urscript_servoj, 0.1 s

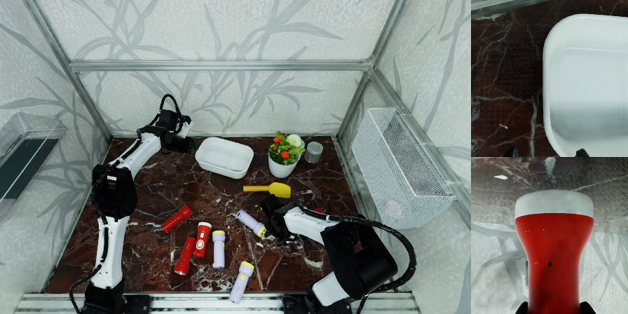R joints 27 87 38 -41 59 -92, 258 -335 88, 40 -76 -52, 88 47 -2, 32. L joints -12 136 122 -42 13 0, 570 131 118, 48 -35 -81, -36 -92 19, 38. Camera -119 -62 880, 64 0 -77, 0 -100 -1
servoj([0.4706, 1.5183, 0.6636, -0.7100, 1.0319, -1.6043]) # right
rq_move(168) # right
servoj([-0.2167, 2.3714, 2.1310, -0.7343, 0.2346, 0.0061]) # left
rq_move(149) # left

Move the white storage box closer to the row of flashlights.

servoj([0.4726, 1.5093, 0.6565, -0.7118, 0.9984, -1.6002]) # right
rq_move(255) # right
servoj([-0.2209, 2.3753, 2.1360, -0.7469, 0.2309, 0.0066]) # left
rq_move(148) # left
